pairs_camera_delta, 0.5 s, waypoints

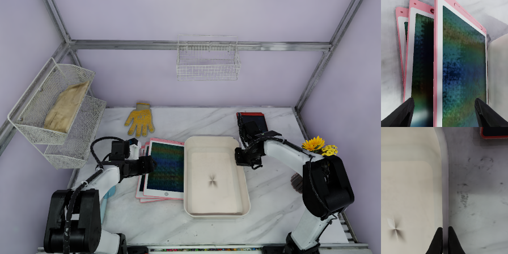R 220 155 942, -15 45 88, 99 9 12, 4. L -185 167 923, 39 12 91, 90 -28 -34, 76. Camera 895, 1 -63 -77

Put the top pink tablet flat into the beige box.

R: position x=+2 y=+3 z=+0 rotation rx=-0.6 ry=+0.4 rz=-0.2 grip=-4 | L: position x=+33 y=-15 z=-6 rotation rx=+0.1 ry=+17.6 rz=-15.6 grip=-21
